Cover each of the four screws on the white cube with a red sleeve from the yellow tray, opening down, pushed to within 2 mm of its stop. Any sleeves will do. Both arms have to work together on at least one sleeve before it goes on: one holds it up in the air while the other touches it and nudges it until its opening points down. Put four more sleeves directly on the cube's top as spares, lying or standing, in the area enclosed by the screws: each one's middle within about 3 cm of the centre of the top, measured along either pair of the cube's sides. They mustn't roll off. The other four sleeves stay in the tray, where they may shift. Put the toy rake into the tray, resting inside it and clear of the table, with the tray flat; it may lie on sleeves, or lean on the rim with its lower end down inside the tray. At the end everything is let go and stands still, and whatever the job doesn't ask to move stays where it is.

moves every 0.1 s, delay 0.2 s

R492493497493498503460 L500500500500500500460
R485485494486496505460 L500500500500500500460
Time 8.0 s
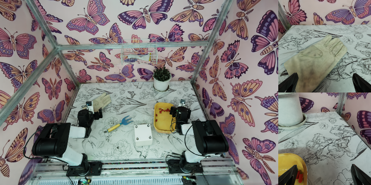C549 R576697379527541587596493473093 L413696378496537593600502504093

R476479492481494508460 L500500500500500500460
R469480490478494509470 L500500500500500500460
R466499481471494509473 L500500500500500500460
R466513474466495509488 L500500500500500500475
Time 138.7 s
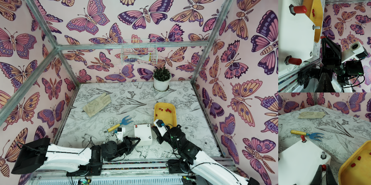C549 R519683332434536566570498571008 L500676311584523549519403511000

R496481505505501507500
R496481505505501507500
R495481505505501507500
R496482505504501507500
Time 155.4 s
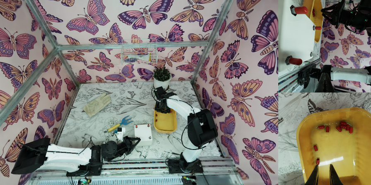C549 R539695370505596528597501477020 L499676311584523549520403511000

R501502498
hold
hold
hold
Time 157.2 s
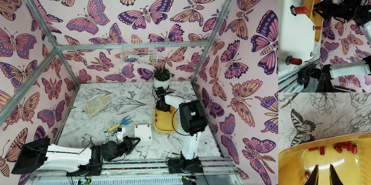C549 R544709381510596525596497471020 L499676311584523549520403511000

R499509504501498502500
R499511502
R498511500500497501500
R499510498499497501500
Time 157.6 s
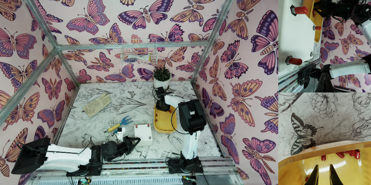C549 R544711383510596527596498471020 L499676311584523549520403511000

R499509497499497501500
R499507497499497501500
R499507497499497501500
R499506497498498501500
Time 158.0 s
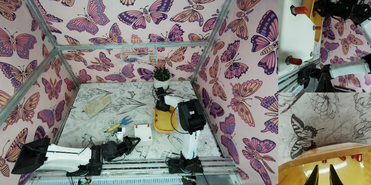C549 R544712384510596527596499471020 L499676311584523549520403511000

R499506497498498501500
R499505497
R499504498
R500502499
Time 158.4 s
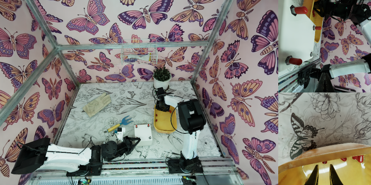C549 R544713383509596527596499472020 L499676311584523549520403511000

hold
R500504500
R500507500
R500507500
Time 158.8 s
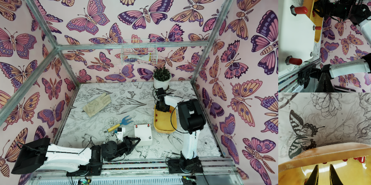C549 R544713383508596526596499473020 L499676311584523549520403511000

R500507501
R500506502
R500504502
R501503503
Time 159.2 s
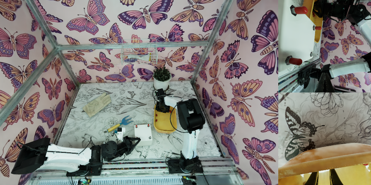C549 R544716383508596525596499473020 L499676311584523549520403511000

R501502505
R501501505
R500499505
R500499504
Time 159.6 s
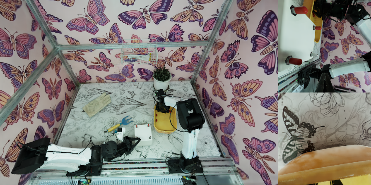C549 R544717383508596525596499473020 L499676311584523549520403511000

R500499504
R500500504
R500499504
R500499504
R500499503
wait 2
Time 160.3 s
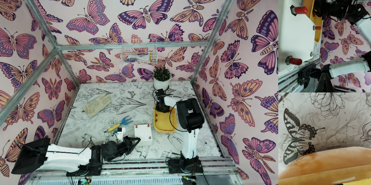C549 R544717384508596526596499473020 L499676311584523549520403511000

R501499501500500500495
R501499500500500500495
R501499500500500500494
R501499499500500500494
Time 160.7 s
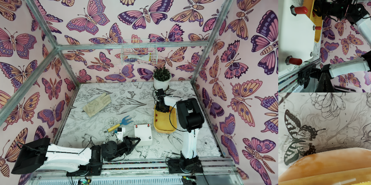C549 R544717384508596526596499473015 L499676311584523549520403511000

R501499499500500500495
R500499499500500500495
R500499499500500500495
R500499499500500500495
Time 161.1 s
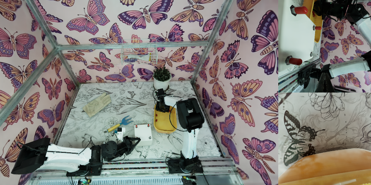C549 R544717384508596526596499473008 L499676311584523549520403511000

R500499499500500500495
R500493499500500500495
R500487499500500500507
R500478497500499500500
R499469496
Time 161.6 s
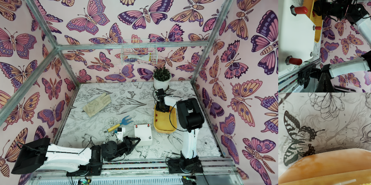C549 R544717384508596526596499473008 L499676311584523549520403511000

R498465485502495500500
R497464475504492501500
R498474462503489501500
R498487453501487501500
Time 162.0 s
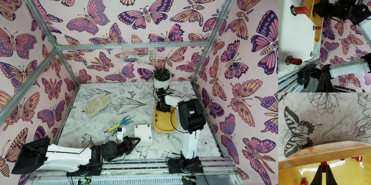C549 R545710381508596525597498475008 L499676311584523549520403511000

R494495462500488501500
R492499465501487502500
R491500467503487502500
R492500470503488502500
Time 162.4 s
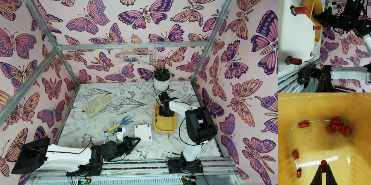C549 R547708366506597524599497485008 L499676311584523549520403511000

R492504473504489503500
R492509478504489503500
R492508483504491503500
R491509492504493503500
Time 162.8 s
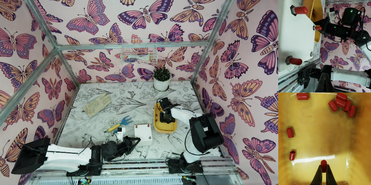C549 R547711355504597524600497495008 L499676311584523549520403511000

R490508501505495503500
R491508502505497503500
R492507502503497503500
R493504502503498502500
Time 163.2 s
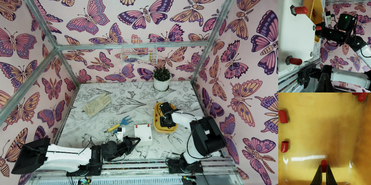C549 R547715352502597525600498500008 L499676311584523549520403511000

R494502502502498502500
R495502500501498502514
R495502499501498502513
R495502498500498501508
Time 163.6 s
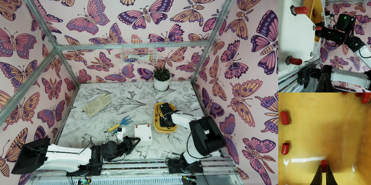C549 R546716353502596527600498500013 L499676311584523549520403511000

R495502498
R496492499
R497484499
R498483501494500501500
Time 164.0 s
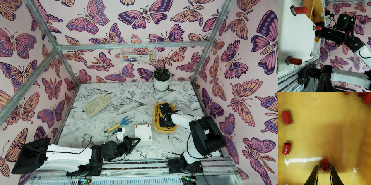C549 R546716353501596527600499501021 L499676311584523549520403511000

R497481505490500501500
R497484509486500501500
R500493503480500500500
R505498497478501500500
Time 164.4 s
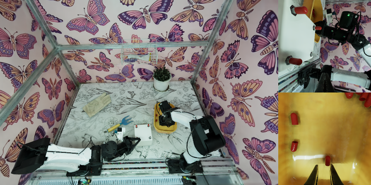C549 R543711355499598521600500503021 L499676311584523549520403511000

R505498494479500500500
R504496492485500500500
R503496491490500500500
R503496492494500500500
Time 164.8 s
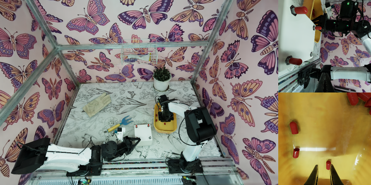C549 R544712357500600504600500502021 L499676311584523549520403511000

R503496495496501500500
R502495498
R502495500
R502496500
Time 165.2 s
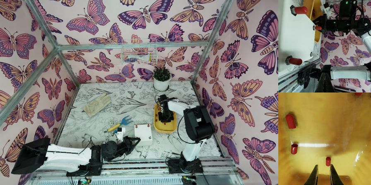C549 R544712355500600500600500503021 L499676311584523549520403511000

R501498500
hold
hold
hold
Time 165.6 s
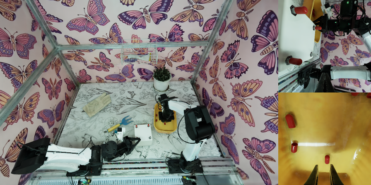C549 R545711355500600499600500502021 L499676311584523549520403511000

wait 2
R501501501493501500500
R502502502484501500500
R504503501478502500500
R506503494474501500500
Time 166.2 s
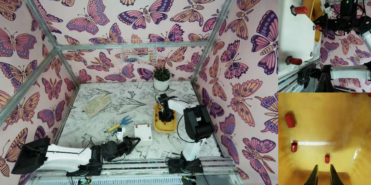C549 R544711357500600494600500501021 L499676311584523549520403511000

R506503486475500500500
R504504483478499501500
R503502483484499501500
R502502484489499500500
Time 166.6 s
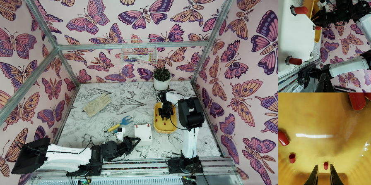C549 R546713360500596474600500498021 L499676311584523549520403511000

R501503488494499500500
R501506491496499500500
R501506492496499500500
R501508492496499500500
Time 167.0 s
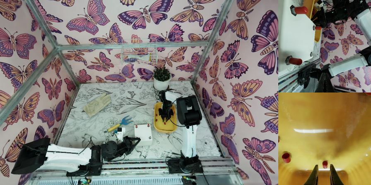C549 R546714358500595468600500498021 L499676311584523549520403511000

R501509492497499500500
R501507493497499500500
R501506493
R501505492497499500500
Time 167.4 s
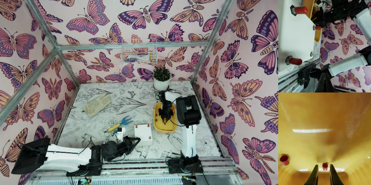C549 R546715358500594467600499498021 L499676311584523549520403511000

R501505492497499500500
R501504492
R501504493
R501503495
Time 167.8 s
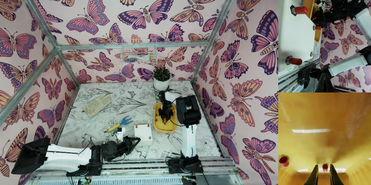C549 R546716357500594466600499498021 L499676311584523549520403511000

R500502497
R500501498
hold
hold
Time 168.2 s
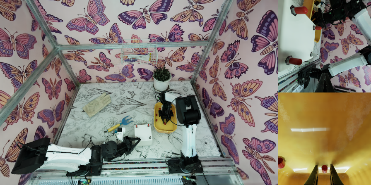C549 R546716356500594465600499499021 L499676311584523549520403511000

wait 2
R500499500500500500495
R500499500500500500495
R500499500500500500495
R500499500500500500495
R500499500500500500495
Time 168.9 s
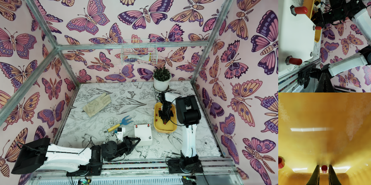C549 R546716356500593464600500499016 L499676311584523549520403511000

R500499500500500500495
R500499500500500500495
R500499500500500500495
R500499500500500500495
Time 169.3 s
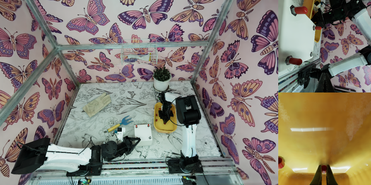C549 R546716356500593464600500499008 L499676311584523549520403511000

R500499500500500500495
R500500500500500500495
R500499500500500500508
hold
L506503487500505500500
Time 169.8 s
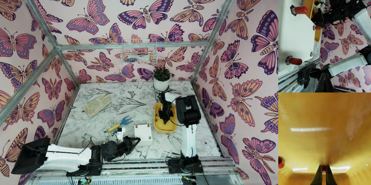C549 R546716356500593464600500499008 L499676311584523549520403511000

L513506473500510500500
L516507469500512500500
L518506465500514499500
L519504464500514498500
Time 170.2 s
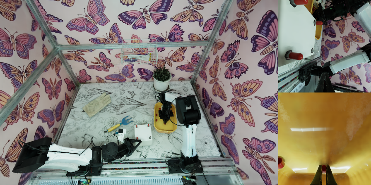C549 R546716356500593464600500499008 L502678305587525543522403510000

L517501467501513497500
R500492500 L516499471501511497500
R500484500 L514495476501509496500
R499475500503499501500 L511492484501507496500
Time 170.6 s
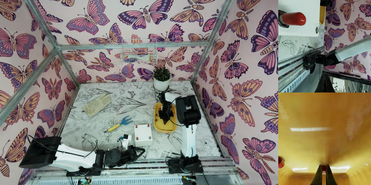C549 R546716355500593464600499499008 L507682296591526531525403508000

R498466502506498502500 L508491491501504496500
R496461500513496505500 L506489496501502496500
R493460497518495507500 L505491497501502497500
R491465492522493508500 L504492497501502498500
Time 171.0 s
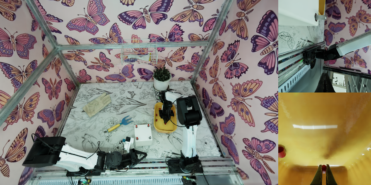C549 R546710355499594466600501500008 L508682292593525527524403507000

R489472491524492509500 L504493497
R485477493526491510500 L503494498
R483479496527491510500 L502496498
R482479497528491511500 L501498498
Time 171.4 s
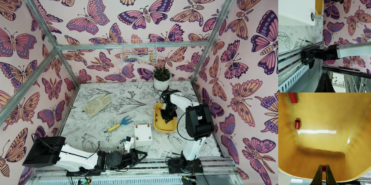C549 R545699348494599485599508507008 L509681292593524527523403506000

R481479498529490511500
R480480497529490511500
R479479497529491511500
R479479497529491512500
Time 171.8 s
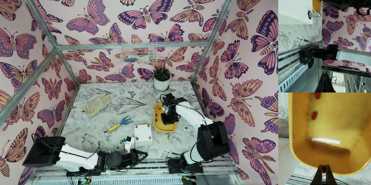C549 R542694342485599507597514518008 L509680292594523527523403506000

R479479497529491512500
R478479496529491513500
R477478495529491513500
R477478495529492513500
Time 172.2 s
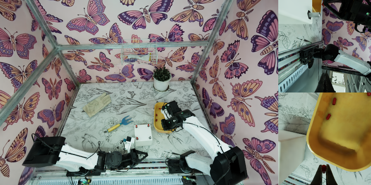C549 R538689335474592528593517531008 L509680292594523527523403506000

R477477495529493513500
R478477495529494513500
R479476496529496514500
R480475496529497515500
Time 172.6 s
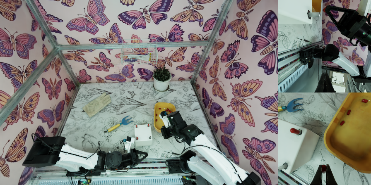C549 R532686328459580544586518548008 L509680292594523527522403506000

R480473496529498516500
R481474495529498516500
R482473495528499517500
R488474503521503515500
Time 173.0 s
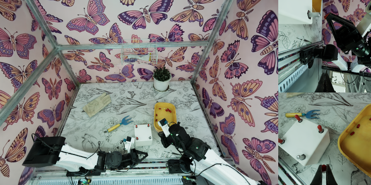C549 R527684320445563555577512563008 L509680292594523527522403506000

R491474505519506515500
R492474505518506516500
R489475500517503517500
R493476504513505516500
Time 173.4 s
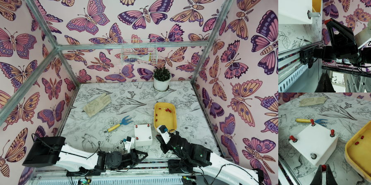C549 R523683316437549560571505570008 L509680292594523527522403506000

R495477506511507515500
R495479504509506515500
R494482501509505515500
R495482502508505515500
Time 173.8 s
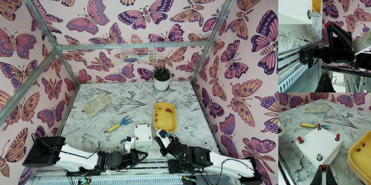C549 R521682314434540563569500572008 L509680292594523527522403506000

R496484503505506514500
R497484504503506514500
R498484504502506513500
R498484504501505513500
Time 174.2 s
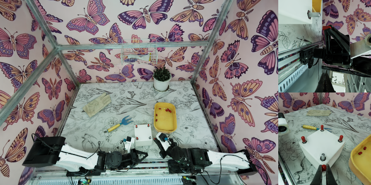C549 R520683313433535565569497573008 L509680292594523527522403506000

R497483504500505512500
R497483504500504512500
R497484504500504512500
R496484503500503512500
